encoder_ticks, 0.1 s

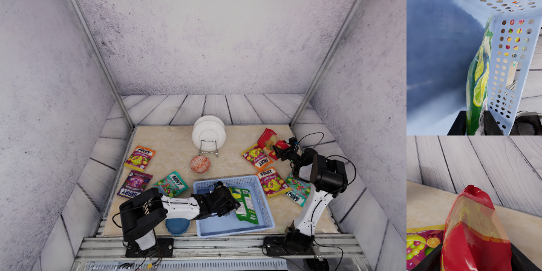R joints -23 123 53 60 -48 -10, 498 -388 94, 90 41 -12, 42 -91 5, 65. L joints -66 95 42 13 7 -83, 157 -88 66, 20 -75 -64, 14 -62 77, 17. Camera -125 68 900, 66 0 -75, -1 -100 -1
1785,3451,2654,2731,1497,1931,65,1302,3125,2524,2196,2133,1103,17

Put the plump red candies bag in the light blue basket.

1786,3427,2657,2705,1500,1932,24,1311,3171,2489,2283,2148,1096,47
